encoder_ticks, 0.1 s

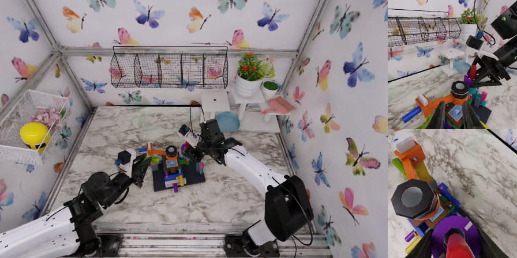R joints 29 87 65 -25 -19 -21, 331 -56 193, 40 61 -68, 84 -54 1, 52. L joints -50 45 23 19 -16 -1, 234 93 271, 82 -56 -5, -56 -83 0, 25. Camera -125 -75 881, 63 -1 -77, 0 -100 1
2381,3036,2792,1758,1830,1810,52,1474,2564,2314,2263,1864,2034,25

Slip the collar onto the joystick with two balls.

2384,3035,2785,1764,1835,1810,11,1474,2564,2314,2263,1864,2034,25
